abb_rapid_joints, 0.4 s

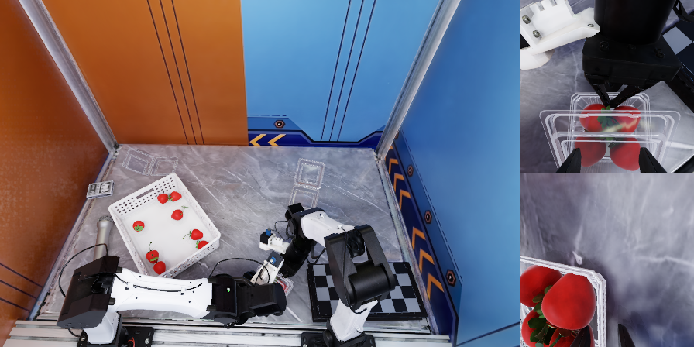R joints 20 98 53 -55 -28 -37, 192 -153 29, -31 39 -87, 74 -49 -47, 22. L joints -83 104 73 -30 -31 -43, 135 -113 105, 55 -35 -76, -55 -84 -1, 45. Camera -141 -108 920, 64 3 -77, 3 -100 -1
T_ROB_R: MoveAbsJ [20.1,98.2,52.6,-55.1,-28.3,-36.7], vmax, fine, tool0;
T_ROB_R: g_MoveTo 22.1;
T_ROB_L: MoveAbsJ [-83.1,104.3,73.0,-30.3,-31.1,-42.5], vmax, fine, tool0;
T_ROB_L: g_MoveTo 45.1;

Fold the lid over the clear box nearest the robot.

T_ROB_R: MoveAbsJ [19.0,97.3,54.3,-57.7,-27.9,-38.0], vmax, fine, tool0;
T_ROB_R: g_MoveTo 22.5;
T_ROB_L: g_MoveTo 44.2;
